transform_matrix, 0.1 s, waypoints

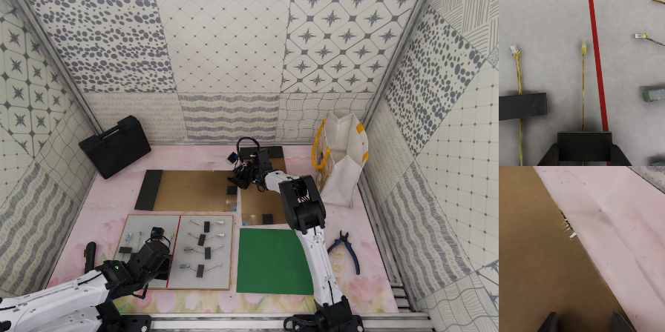R 554 -12 15, 40 74 -54, 89 -46 2, 42. L 192 201 37, 57 -6 -82, -11 -99 0, 38. Camera -116 -79 896, 63 0 -77, 0 -100 0
right matrix: 0.231 0.886 0.401 0.554 0.484 -0.462 0.743 -0.012 0.844 0.023 -0.536 0.015; gripper: 0.042
left matrix: 0.811 -0.112 0.575 0.192 -0.093 -0.994 -0.062 0.201 0.578 -0.003 -0.816 0.037; gripper: 0.038

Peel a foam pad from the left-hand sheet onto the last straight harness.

right matrix: 0.273 0.881 0.386 0.550 0.500 -0.472 0.726 -0.015 0.822 -0.005 -0.569 0.009
left matrix: 0.810 -0.100 0.578 0.192 -0.085 -0.995 -0.053 0.202 0.580 -0.006 -0.815 0.036; gripper: 0.051
